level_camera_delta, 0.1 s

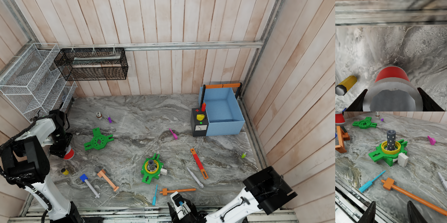R 5 828 188, -48 43 76, 84 0 54, 46. L -554 837 437, -25 97 -6, -2 5 100, 68. Camera 903, -2 78 63, 100 3 0

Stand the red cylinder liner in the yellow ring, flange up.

R500500500500500500501 L542436491505504501459
